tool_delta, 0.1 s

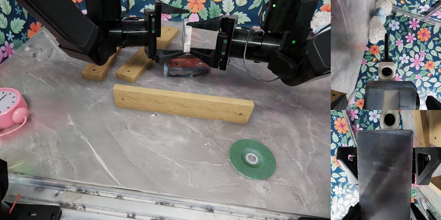R 63 247 451, -93 9 37, -1 97 -26, 51. L 46 265 507, 97 7 22, 1 -96 26, 92. Camera 419, 2 73 69, 100 -2 0

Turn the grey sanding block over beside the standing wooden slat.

R500498500500500500459 L500500500500499500458
